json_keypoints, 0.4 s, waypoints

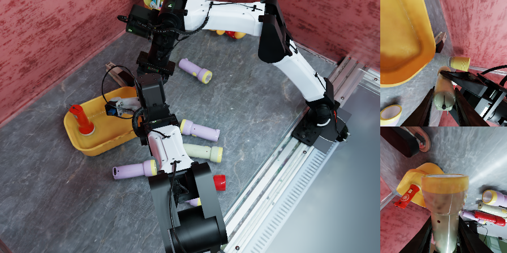R 419 5 133, 1 51 -86, -84 -46 -28, 36. L 398 26 155, 70 -49 -51, 38 -34 86, 35. Camera -27 365 862, 32 -40 -86, -77 -63 0
{"right": {"points": [417.2, -55.4, 236.3, 442.3, 18.4, 140.9, 395.2, -7.5, 124.9]}, "left": {"points": [313.6, 85.7, 216.3, 408.7, 17.0, 179.0, 387.7, 35.7, 131.7]}}

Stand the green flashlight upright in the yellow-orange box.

{"right": {"points": [417.8, -56.1, 234.9, 427.6, 9.4, 134.3, 410.5, 0.0, 128.6]}, "left": {"points": [317.2, 83.8, 215.2, 404.9, 21.0, 161.8, 397.2, 28.0, 144.7]}}
